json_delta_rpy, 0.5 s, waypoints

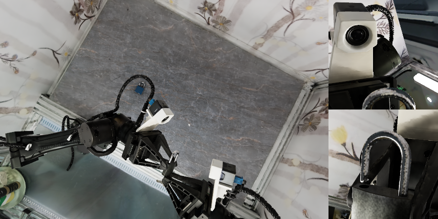R 125 -47 516, 16 98 -11, 38 -16 -91, 15. L 154 -24 520, -5 -84 54, -31 53 79, 31. Camera 234 31 920, 5 2 -100, 48 -87 1

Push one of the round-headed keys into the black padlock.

{"right": {"position": {"x": 1.7, "y": -5.0, "z": -9.4}, "rotation": {"roll": -3.0, "pitch": -1.1, "yaw": -1.7}, "grip": 0.00}, "left": {"position": {"x": -0.7, "y": -5.3, "z": -11.0}, "rotation": {"roll": 3.0, "pitch": 0.3, "yaw": -1.1}, "grip": 0.20}}
